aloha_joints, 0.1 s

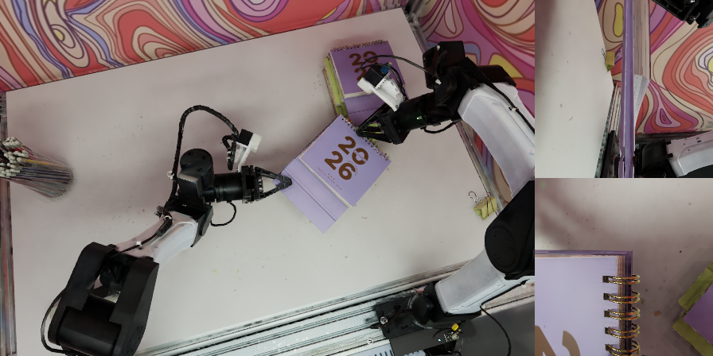R joints -11 108 85 -60 -41 -39, 387 -273 126, 22 62 -75, 54 -72 -44, 15. L joints -33 124 63 45 66 -67, 320 -80 113, -15 -98 -10, -15 -8 99, 11. Camera 142 4 790, 28 -7 -96, -25 -97 0
[-0.576, 2.160, 1.098, 0.789, 1.146, -1.170, 0.11, -0.198, 1.892, 1.481, -1.055, -0.713, -0.684, 0.15]

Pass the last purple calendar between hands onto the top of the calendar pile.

[-0.576, 2.160, 1.098, 0.789, 1.146, -1.170, 0.08, -0.198, 1.892, 1.481, -1.055, -0.713, -0.684, 0.00]
